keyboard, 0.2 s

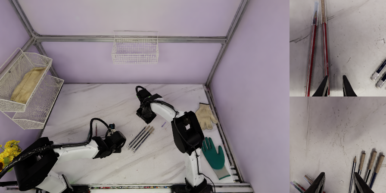R 6 832 504, -17 97 19, 76 25 -60, 46. L -161 877 356, 2 87 49, 100 -2 1, 19. Camera 906, 1 78 63, 100 -1 0

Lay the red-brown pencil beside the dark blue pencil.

R> d1 r1 L> a1 f1 q1
